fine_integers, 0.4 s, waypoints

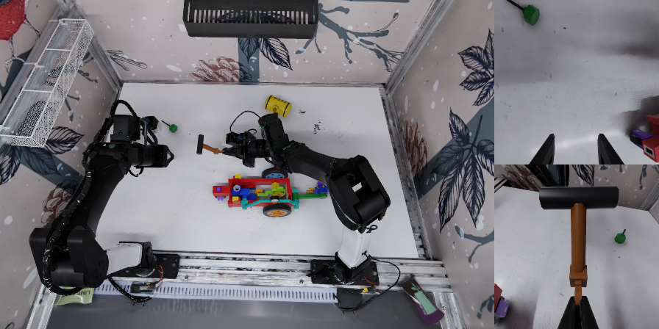R 338 68 133, 11 92 -39, 98 -3 19, 6. L 309 258 144, 45 -26 -86, -10 -97 24, 37. Camera -100 -22 908, 45 3 -89, 4 -100 -1
33841,6842,13303,-14696,-16208,-11805,565,30883,25812,14366,27988,-526,6851,3728

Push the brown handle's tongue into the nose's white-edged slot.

33483,7577,16235,-13000,-15997,-13071,0,32720,23553,16401,25186,-5542,8077,3778
